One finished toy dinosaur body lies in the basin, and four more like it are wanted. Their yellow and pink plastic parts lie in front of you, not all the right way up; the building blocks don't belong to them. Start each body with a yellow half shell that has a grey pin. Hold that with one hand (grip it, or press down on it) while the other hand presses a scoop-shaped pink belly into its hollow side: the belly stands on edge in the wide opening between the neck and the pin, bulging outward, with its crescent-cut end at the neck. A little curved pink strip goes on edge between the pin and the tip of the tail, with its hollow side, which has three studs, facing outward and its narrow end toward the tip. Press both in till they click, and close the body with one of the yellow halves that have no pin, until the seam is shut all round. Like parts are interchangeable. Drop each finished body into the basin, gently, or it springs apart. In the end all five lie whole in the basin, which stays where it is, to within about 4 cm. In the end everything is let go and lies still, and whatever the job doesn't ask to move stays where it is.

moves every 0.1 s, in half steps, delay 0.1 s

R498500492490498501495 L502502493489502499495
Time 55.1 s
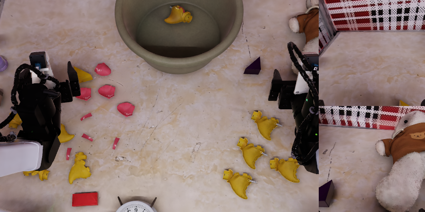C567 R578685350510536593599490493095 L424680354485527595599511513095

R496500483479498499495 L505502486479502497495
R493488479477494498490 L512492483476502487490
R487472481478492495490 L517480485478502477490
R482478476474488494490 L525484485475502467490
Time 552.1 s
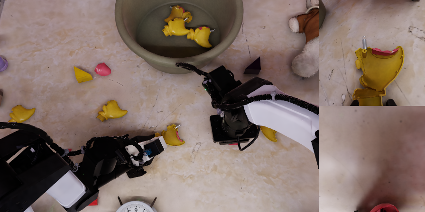C567 R536708315501600499599499511021 L489706313569550553540535415027

R496492499499500502494 L500498502500500500494
R496492499499500502494 L500500502500500500494
R496490499500500502494 L500500502500500500494
R496490501500500502494 L500500502500500500495
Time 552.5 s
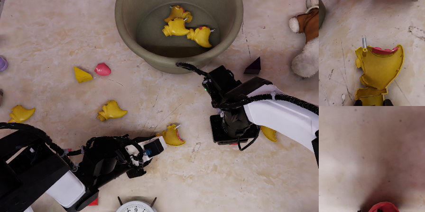C567 R536707315501600498599499511015 L489706313569550553540535415022

R498488500500500502495 L502500501500500500495
R498486500500500502495 L502500501500500500507
R498480500500500502495
R498474500500500502495
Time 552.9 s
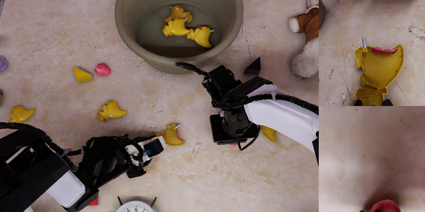C567 R536707315501600498599499511011 L489706313569550553540535415022

R496476501500500502495
R496478501500500502495
R496480501500500502495
R496482501500500502495
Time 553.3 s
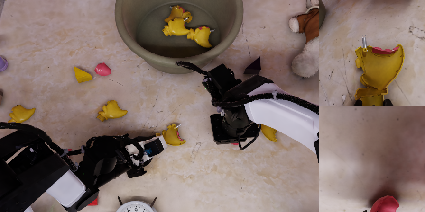C567 R536706315502600498599499511006 L489706313569550553539535415022

R496482501500500502495
R496482501500500502507
R493482504
R491484506
R493488506505500505500
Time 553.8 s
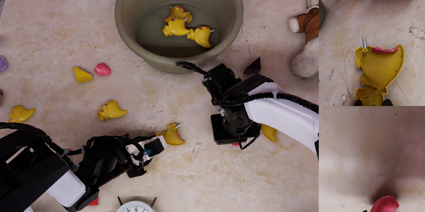C567 R536705314502600497599498511006 L489706313569550553539535415022

R495492503
R497496503
hold
R500504500
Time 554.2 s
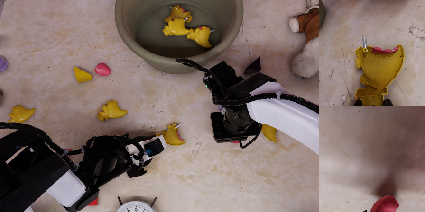C567 R536703315501600499599499511006 L489706313569550553539535415022

R500504500
R500504500
R502504500
R501504498
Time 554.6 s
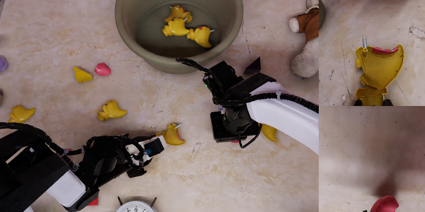C567 R535703315500600499599500511006 L489706313569550553539535415022

R501504498
hold
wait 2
L498494500484494496505
L498490500467486492500
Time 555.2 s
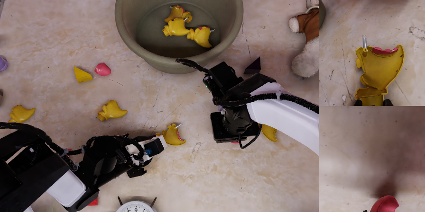C567 R536704315500600499599500511005 L489706313569550553540535415022

L498488500450488490500
L494494501439492488500
L488516495434496490500
L487532483428500491500
